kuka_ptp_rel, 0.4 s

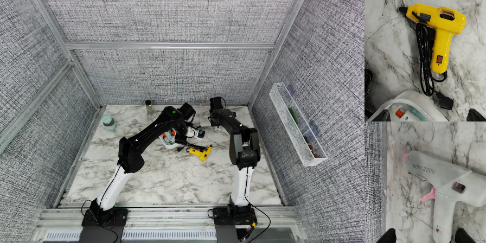R joints 8 119 93 -27 12 90, 534 -273 112, 61 -15 -78, -80 -11 -59, 54. L joints -44 142 145 -76 11 64, 361 -91 137, 8 -33 -94, -94 30 -18, 75. Camera -126 -52 881, 63 -1 -77, -1 -100 0

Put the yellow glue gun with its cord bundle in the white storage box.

R: GRIP(54.9)
L: PTP_REL {A1 -0.03, A2 2.15, A3 1.67, A4 -1.00, A5 0.93, A6 3.39}
L: GRIP(76.5)
